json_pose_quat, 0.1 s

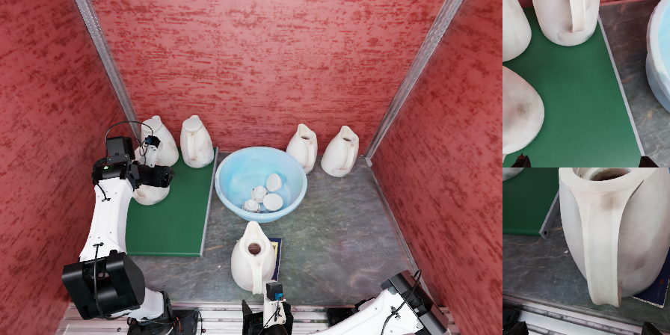R 18 25 186, 79 29 -54, 21 -96 -21, 67. L 390 339 264, 66 -22 -72, -25 -97 6, 67. Camera -125 66 867, 67 -3 -74, -2 -100 3
{"right": {"position": [0.018, 0.025, 0.186], "rotation": [0.142, -0.877, -0.043, -0.457], "gripper": 0.067}, "left": {"position": [0.390, 0.339, 0.264], "rotation": [0.075, 0.920, -0.107, 0.369], "gripper": 0.067}}

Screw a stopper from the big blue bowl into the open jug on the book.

{"right": {"position": [0.014, 0.021, 0.171], "rotation": [0.127, -0.887, -0.045, -0.441], "gripper": 0.069}, "left": {"position": [0.400, 0.297, 0.236], "rotation": [0.128, 0.935, -0.106, 0.314], "gripper": 0.070}}
